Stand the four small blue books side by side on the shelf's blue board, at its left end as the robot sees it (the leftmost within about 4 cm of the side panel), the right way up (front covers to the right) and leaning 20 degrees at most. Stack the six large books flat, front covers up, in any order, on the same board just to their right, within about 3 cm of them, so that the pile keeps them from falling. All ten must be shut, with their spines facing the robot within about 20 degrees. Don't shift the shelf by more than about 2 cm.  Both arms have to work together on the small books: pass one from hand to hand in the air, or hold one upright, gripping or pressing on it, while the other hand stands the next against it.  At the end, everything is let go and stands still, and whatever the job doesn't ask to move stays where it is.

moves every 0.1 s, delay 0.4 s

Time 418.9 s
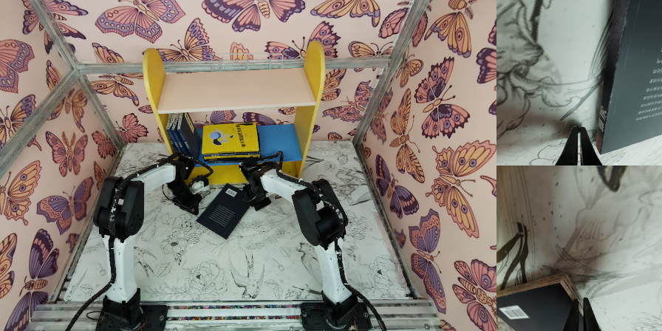C551 R509720376485597517550523417004 L448721372529595485579468447004

R498505496495500497500 L508499496501495500500
R498505499496501497500 L509499493501493499500
R497505501497501498500 L510499488501490499500
R497505502498501498500 L511499485501488499500
R496505504499502499500 L511499480500486499500
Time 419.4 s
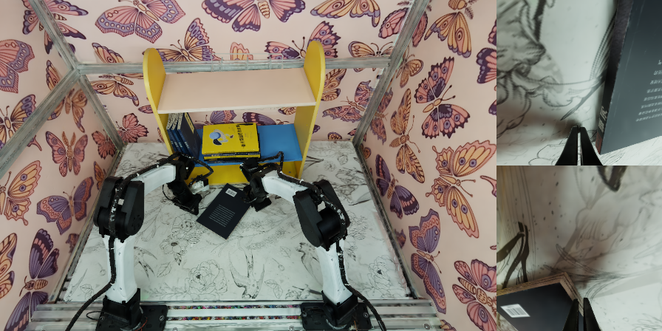C551 R509720376484597517550523417004 L448721372529595485580468450004

R495505506 L511499478499484499500
R494505508 L511499477499483499500
R492505510500503500500 L513499475499483498500
R490505511501503500500 L514499472499483498500
R500500500500500500500 L500500500500500500500
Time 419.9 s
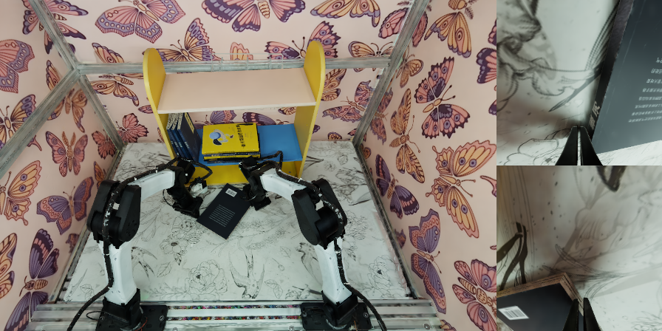C551 R509720376486598515550520416004 L449721367530595492587469463004

R500500500 L500500500500500500500
L500500506500503500500
L502500503
L502500503
L501500503
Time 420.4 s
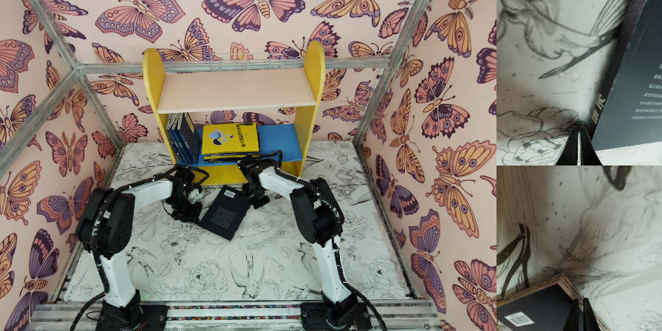C551 R508720377486598514550519415004 L450721362530595494592470474004

R504495496498500499500 L499494502501501500500
R507490493497500498500 L496488502500500500500
R505479495499500499540 L501481502500500499540
R502468498500500500540 L506474503502500499540
R499468502502500501525 L510476502503500498536
R495467510506500503505 L511480500503501498517
R493469513508500504500 L512481498504501498509
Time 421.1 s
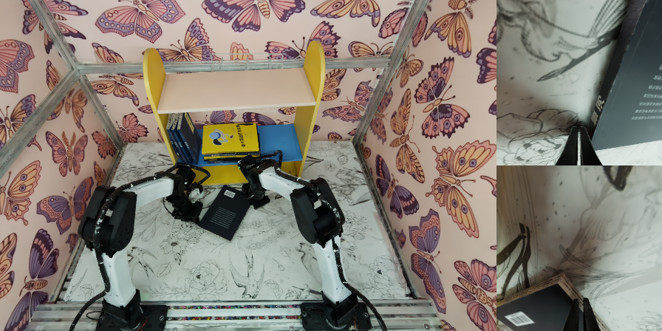C551 R509720375488599511550516415023 L449721362529596492592470475023

R492469515509500505500 L514480500505502497500
R492469516509500505500 L512480502505501497500
R492469516509500505500 L508481503505501497500
R493471515509500504500 L506482504505500497500
R495478511507500503500 L506482504505500497500
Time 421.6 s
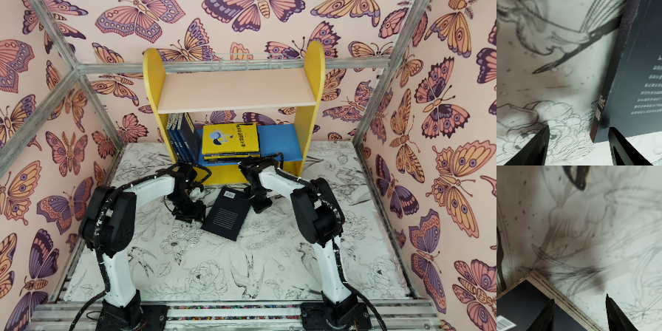C551 R511720372490599506551510414048 L451719361528596491592470474059

R498489506504500501500 L506482504505500497500
R500499503 L506482504505500497500
R501504501 L505485504504500498500
R501504501 L504491503502500498500
R501504501 L503497502
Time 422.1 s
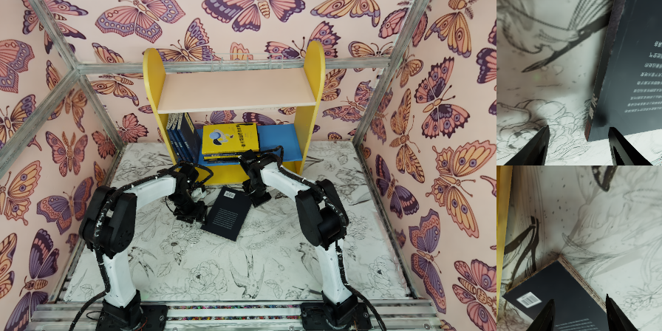C551 R509712375486598513550519416048 L452718361528596491592470473059

R500504501
R500503501
R500503501
R500503501
R500503501
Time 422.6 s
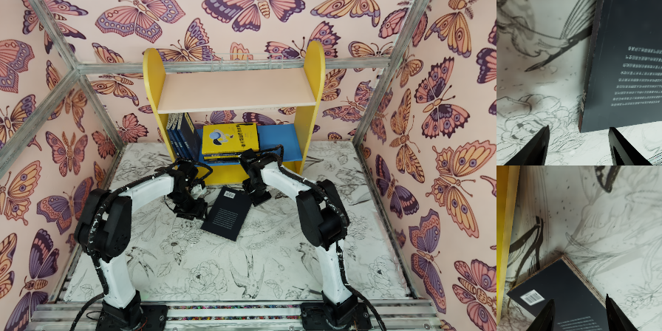C551 R509712375486598514550519416048 L453714362530595495591470472059

R500503501
R499503500
R501502500500501501500
R505500501501502502500
R512497502502503504500
R521493501504504506500
R529485499507505508500
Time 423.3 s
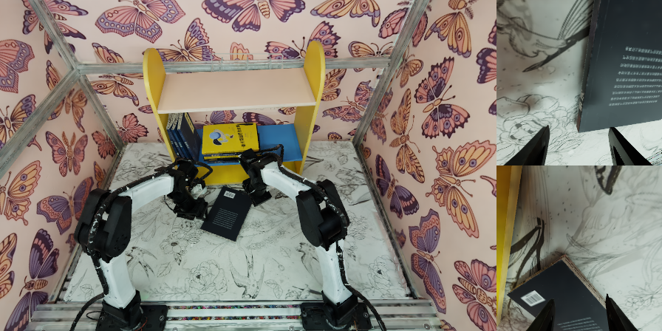C551 R509712376486598514550519416048 L453714362531595495591469472059

R531473500511505511500
R531467501515505514500
R534468499517505515500
R537473495518506515500
R537475493520505514500
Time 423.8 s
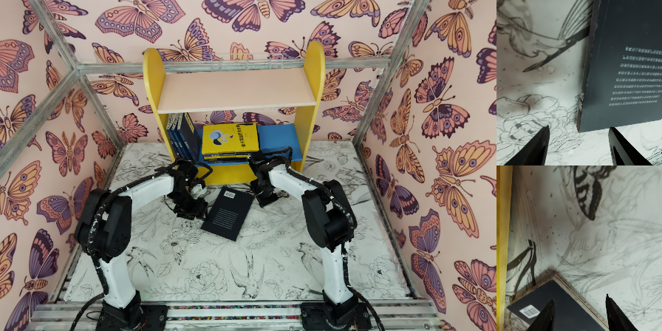C551 R518712376484597519544524413048 L453714362531595495591469472059

R536476491522505514500
R534477489524504513500
R533479487525504512500
R531482485526503510500
R527484485526503508500
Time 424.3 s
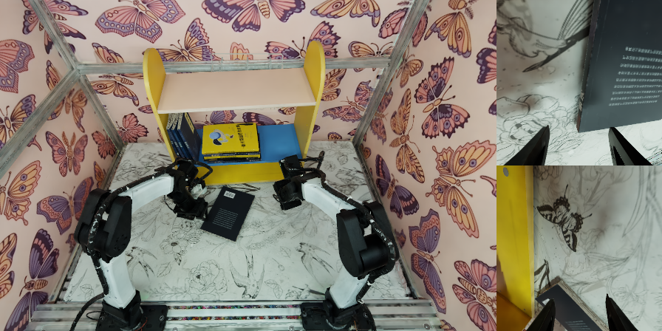C551 R536706371475589539529545416048 L453714362531595495591469472059

R523486484526502507500
R519488485526501506500
R517489486524501504500
R512490489522500503500
R508489492520499502500
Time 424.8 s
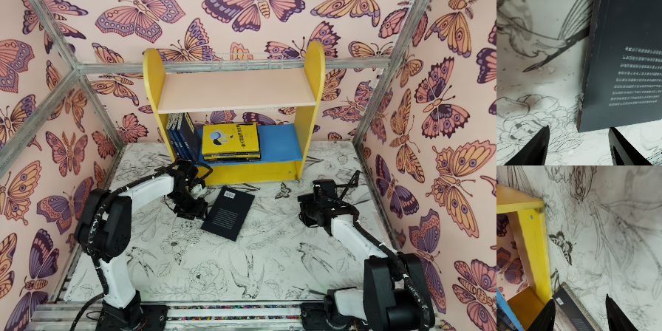C551 R552706362474574562516567427048 L453714362531595495591469472059

R504490494517498501500
R501490497514498501500
R498489501511497501500
R496490502509497501500
R496491502507497501500
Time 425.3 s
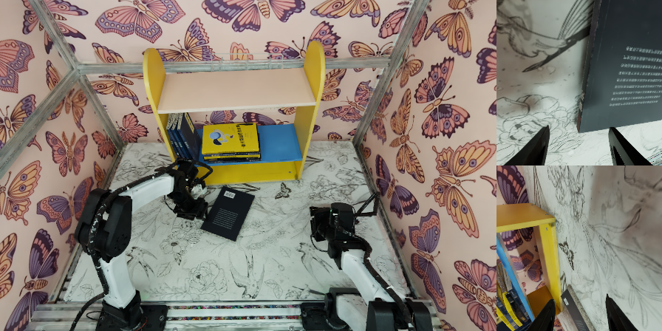C551 R559708355476560576510580440048 L453714362531595495591469473059

R496493501506497501500
R496494501505497501500
R496495501505497501500
R498496501503498500500
R499497500
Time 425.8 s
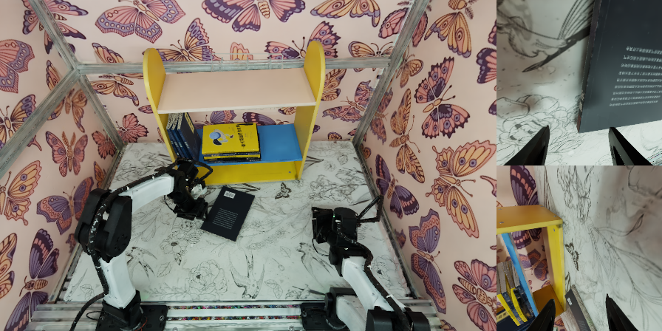C551 R560707356476556580510583445048 L453714362531595495591469473059

R500498500
hold
hold
hold
L506503498499501496500
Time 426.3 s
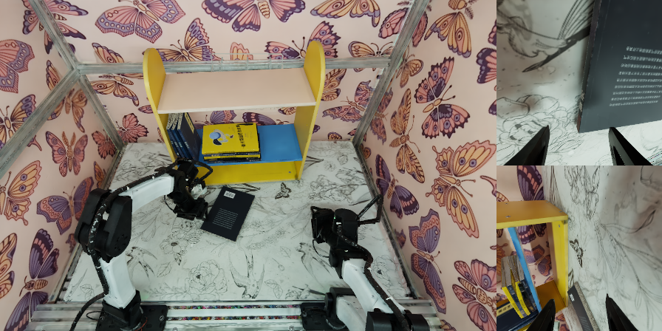C551 R559705356474552581511585449048 L453714362531595495591469473059

L516510495497501489500
L521513493496502485500
L517512493497502488500
L510507494498501492500
L505503497500501495500
L503502497500501497500
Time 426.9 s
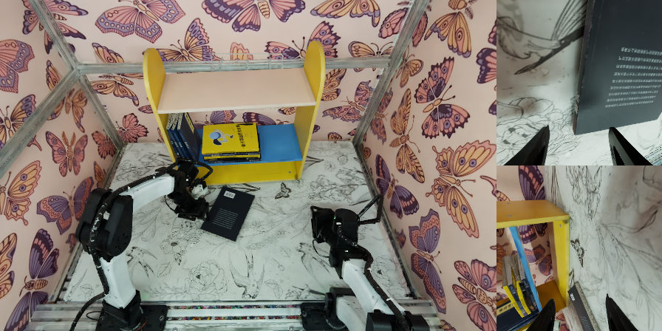C551 R559705356474552581511585449048 L456715361537593493589463473059

L501503496
L500504495
L500503496
L500501498
hold
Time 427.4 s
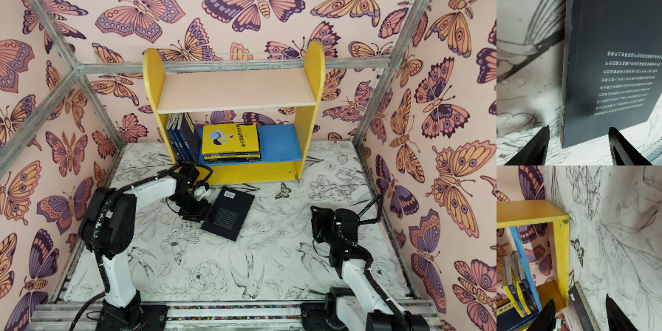C551 R559705356474552581511585449048 L459717361542590492586457473059

hold
hold
hold
L503499500500497500500
L507499502499493500500
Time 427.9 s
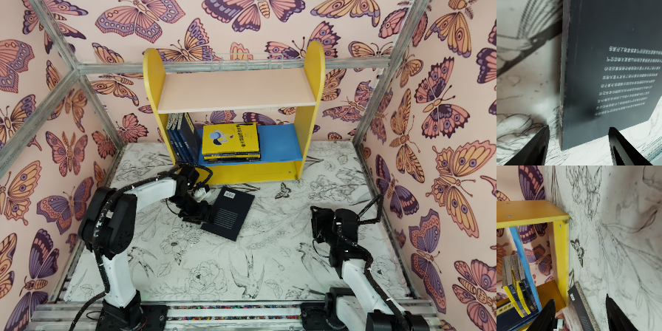C551 R559705356474552581511585449048 L459718360543590491586456473059

L511499498499490500500
L514498494499489500500
L514497491500489500500
L513496491500488500500
L512496492500487500500
L511496494500487501500
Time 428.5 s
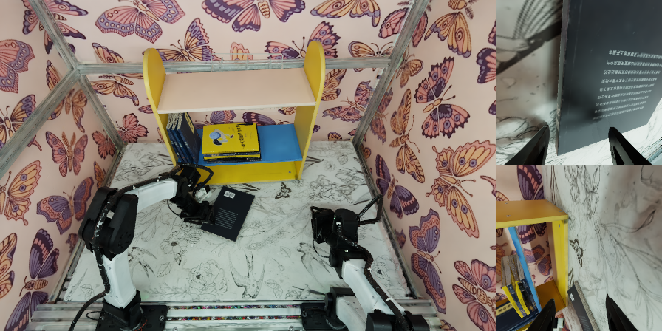C551 R559706356474553581511585448048 L461718359543590492587456478059

L511496495501486501500
L511496496501486501500
L511496496501486501500
L512496497501486501500
L512496498502485501500
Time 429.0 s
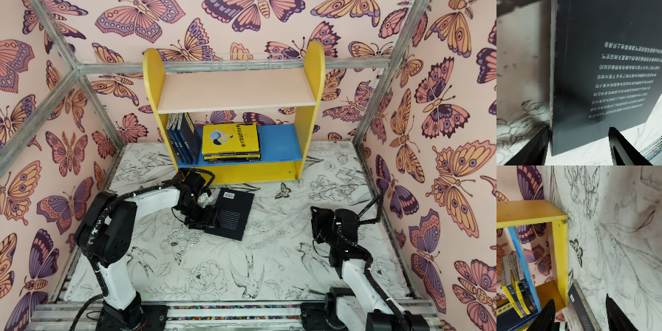C551 R559706356474553581511585448048 L465718355544590496589456488059

L512496498502485501500
L513496498502486501500
L513496499502486501500
L512495500503486500500
L512495501503486500500
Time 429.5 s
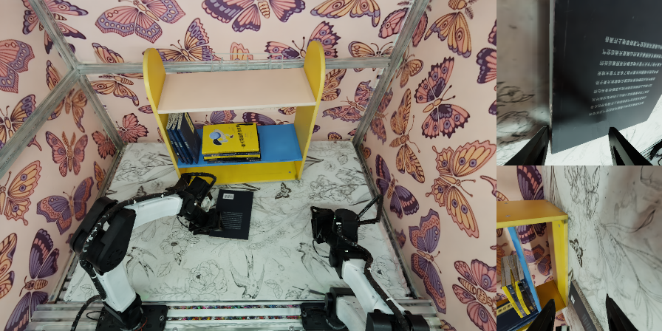C551 R559706356474553581511585448048 L470718351544590502590456500059

L512495502502485500500
L513495502502485500500
L514495502503485500500
L514495503503485500500
L515495503503485499500
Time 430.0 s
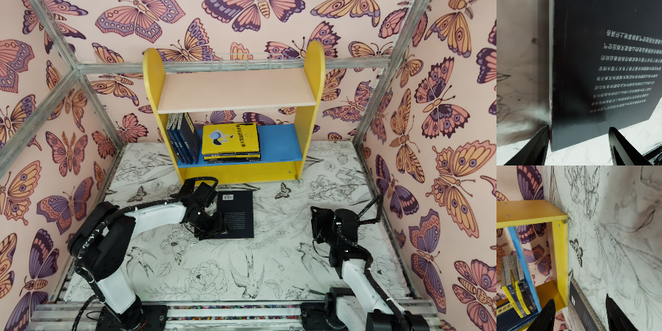C551 R559706356474553581511585448048 L474719348543590507589457512059

L515495504503485499500
L515494504504486499500
L516494504504488499500
L512495506504490499500
L511495508504490499500
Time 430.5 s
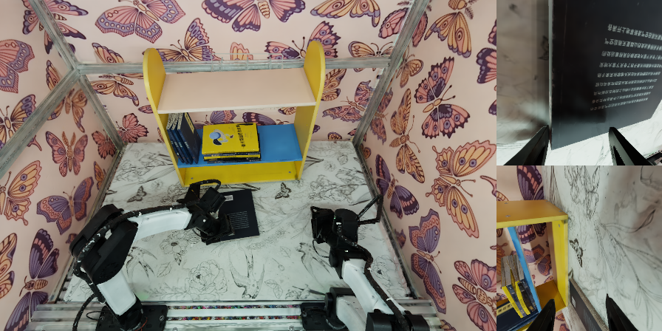C551 R559706356474553581511585448048 L479719346541591512588458523059

L511495509504490499500
L510495509504492499500
L512495509504494499500
L512495509504495499500
L514494508504496499500
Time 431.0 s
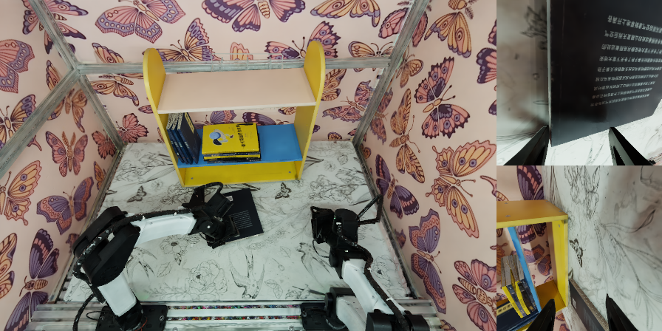C551 R559706356474553581511585448048 L483718344539591516585458530059

L516494509504497499500
L514494510504497498500
L511494511504497498500
L508494512504497499500
L508494512504497499500
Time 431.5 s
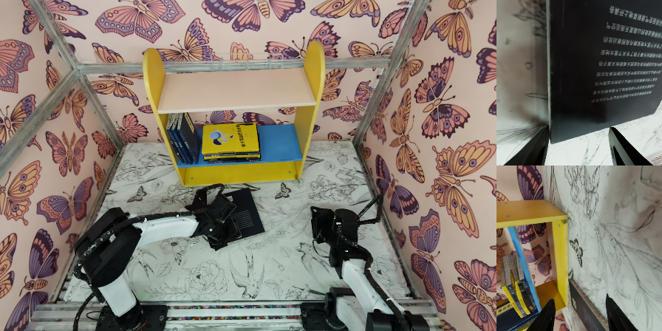C551 R559706356474553581511585448048 L485719343539591516585458532059

L508494512504497499500
L508494511504497499500
L507494510504497499500
L505495508504498499500
L503496506503498499500
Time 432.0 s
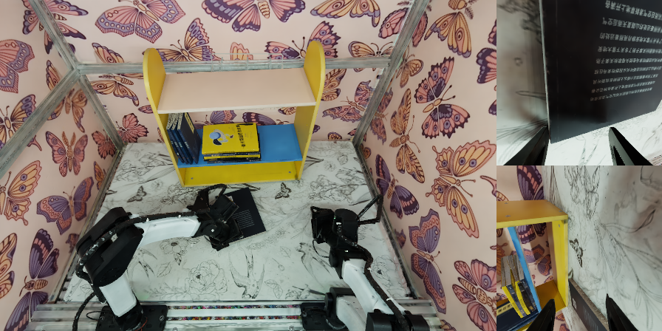C551 R559706356474553581511585448048 L487719343539591516585458532059

L501498504
L501499502
hold
hold
hold
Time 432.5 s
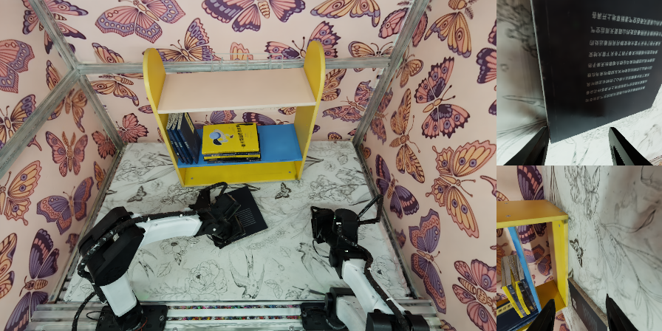C551 R559706356474553581511585448048 L488717345539590520584456533059

hold
L499500500500503500500
L497500501500505500500
L494501504500502500500
L491501506499498501500
L499501506499496500500
L506501505499495500500
L511502503498494500500
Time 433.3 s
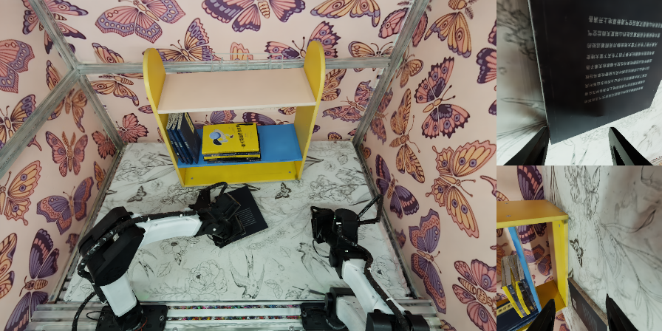C551 R559706356474553581511585448048 L488717346539590521584456531059

L511502503498493500500
L512502501499492501500
L511502501499492501500
L512502501499492501500
L512503502498492501500
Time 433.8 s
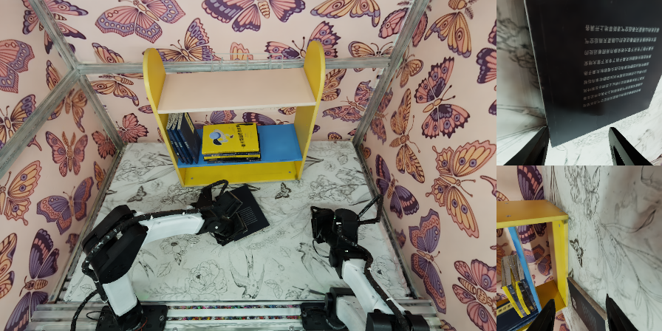C551 R559706356474553581511585448048 L491717348539589522582455536059

L512503503498492501500
L510503503498492501500
L508504502498492501500
L507504502498492502500
L508505502498493502500
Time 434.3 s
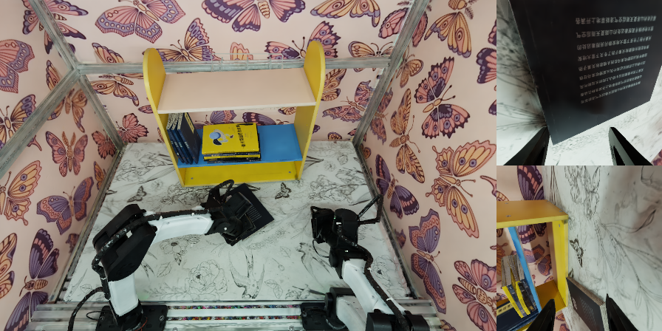C551 R559706356474553581511585448048 L498717349538589526578454542059

L508504503498493502500
L507504504498493502500
L506504505498492503500
L506505506498492503500
L505505507499492503500
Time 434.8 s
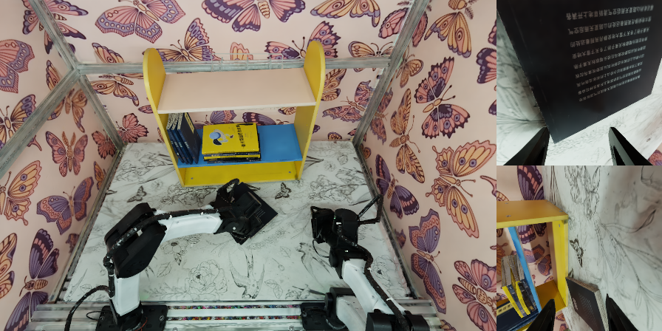C551 R559706356474553581511585448048 L504717351537588529574453548059

L504505507499492503500
L503505507499492504500
L503505508498492504500
L503505509498492504500
L501506509498492504500
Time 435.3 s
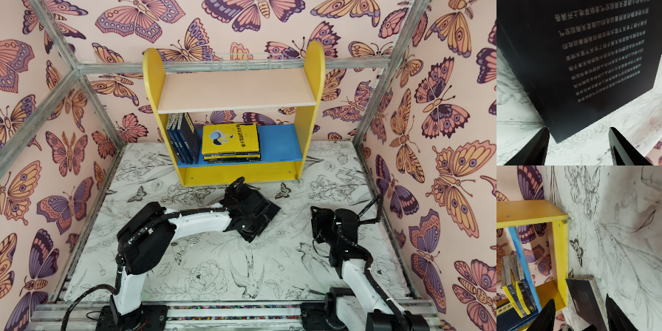C551 R559706356474553581511585448048 L510716353536588531570453554059

L500506508498492504500
L500506507499492504500
L499507507499493504500
L497507505499494504500
L497507504498495504500
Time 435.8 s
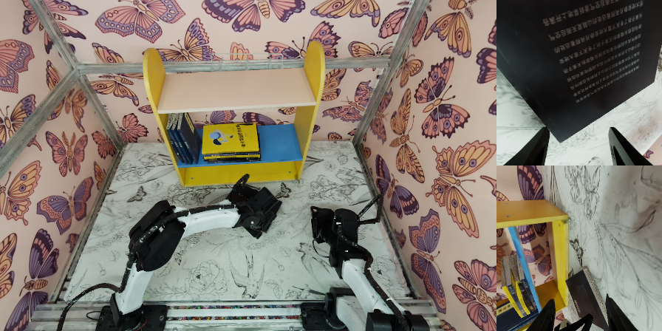C551 R559706356474553581511585448048 L515716357534588533565453559059

L497506504498496504500
L498506504499497504500
L497507503499498504500
L494507501498498504500
L493507499498499504500
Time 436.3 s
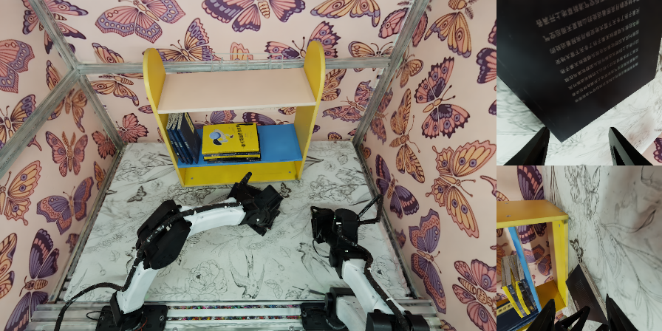C551 R559706356474553581511585448048 L518716360532588535562452563059

L492507498498499504500
L492507498498499504500
L492507498498499504500
L492507498498499504500
L492507498498499504500
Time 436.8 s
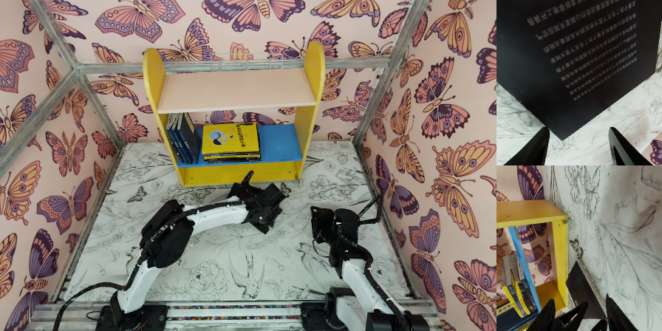C551 R559706356474553581511585448048 L520716362532588536561452563059

L494505499499499503500
L496503499
L498501500
hold
hold
hold
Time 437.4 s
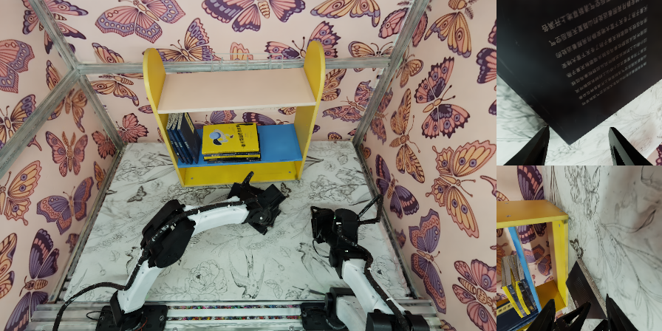C551 R559706356474553581511585448048 L518717361528589535562455564059

L498500503500496500500
L497500506500493500500
L499499509500492499500
L501499511501493499500
L503499512502494498500
L504499513502495498500
L505499516503495498500
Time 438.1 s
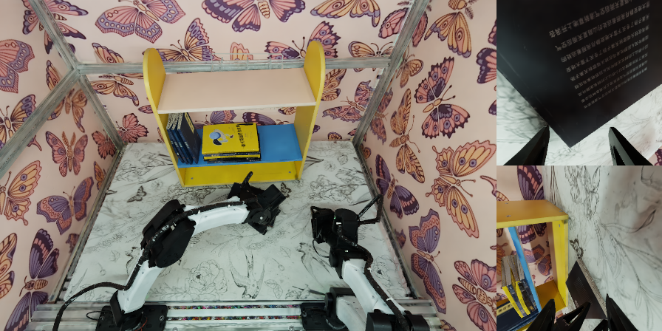C551 R559706356474553581511585448048 L518717362526589537559455567059

L505497519504495497500
L503497520505494497500
L502497522505493497500
L505497524505493497500
L507496526506493497500
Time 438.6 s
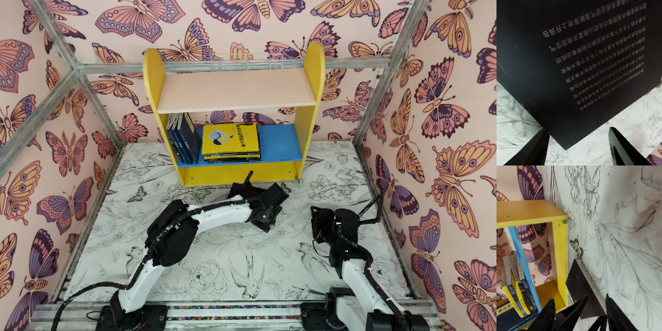C551 R559706356474552581511585448048 L520718365526588539555453569059

L508496525506494497500
L507495521505494497500
L504497517504495498500
L503497515503496498500
L503497514503497498500
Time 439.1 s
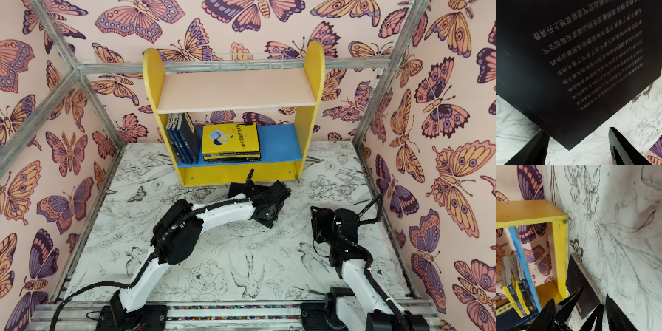C551 R559706356474552581511585448048 L523718370525586544550449570059

L503497514503497498500
L502497512502498498500
L502497511502498499500
L500498512
L499498512
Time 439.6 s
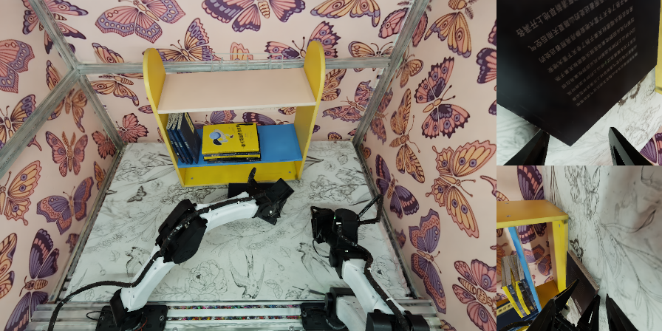C551 R559706356474552581511585448048 L525718373525585547547447571059

L498498510
L497498509
L497498508
L497498508
L497498508
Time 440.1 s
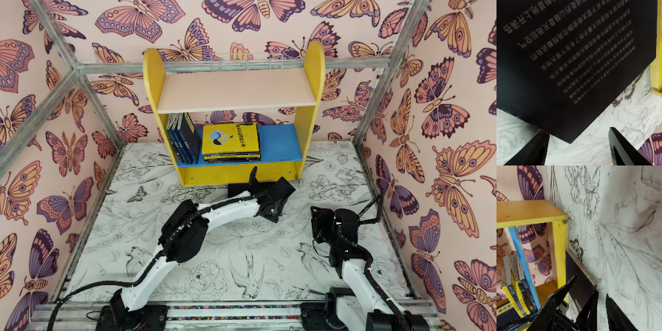C551 R559706356474552581511585448048 L526717375526584548546446571059

L497499507
L498499504
hold
hold
hold
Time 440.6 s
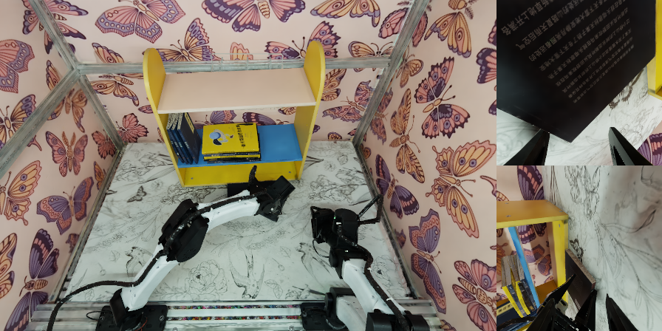C551 R559706356474552581511585448048 L526717376525584548545445571059

R507498503501506501500 L501497497501500499500
R515496505502511501500 L502493494
R522494507503516501500 L502490491
R526492509504519500500 L502487488501500498500
R505494509506515501500 L488487488500498498515
R484496508508510501500 L473485488500496499515
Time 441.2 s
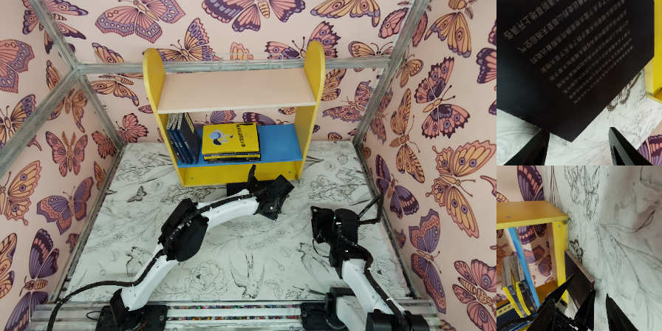C551 R560706356476553581509585448048 L525717377525584549544445571059

R471498506508506502500 L467485486498496499508
R469503503507506502500 L465487489498496499500
R471505502507507503500 L465486494498496498500
R468506501507506503500 L463486496498495498500
R482503501506506502500 L476485495499497497500
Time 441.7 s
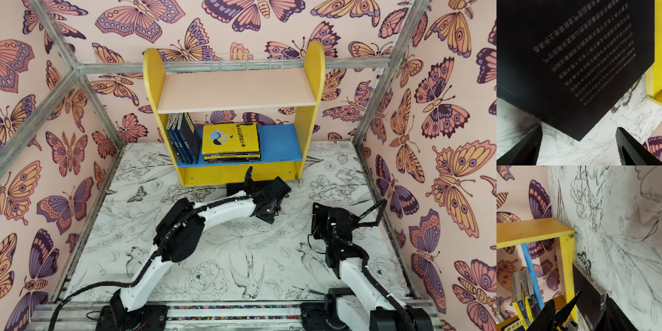C551 R556704359484548586503587452048 L520717374523584549544446572074

R483502501506506502500 L477484494499498497500
R478503500506506502500 L476485492499498496500
R466508498505503502500 L469484492499497497500
R477503500504504502500 L477484493499498496500
R478496504506505503500 L479483495499499496500
